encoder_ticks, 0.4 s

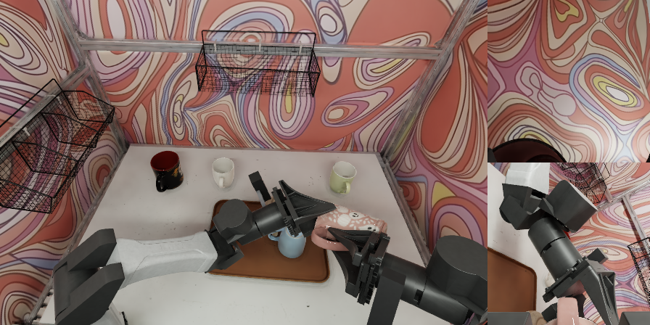R joints 32 33 63 -45 -26 -66, 161 -163 339, 51 82 -24, 54 -9 83, 19. L joints -57 98 61 56 12 -95, 208 -163 347, 32 -89 33, -10 31 95, 40. Camera -85 -11 790, 69 5 -72, 6 -100 -1
2407,2421,2760,1530,1754,1294,19,1399,3166,2747,2690,2189,965,40

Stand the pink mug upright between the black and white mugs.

2407,2421,2760,1530,1754,1294,0,1399,3167,2747,2689,2188,967,37
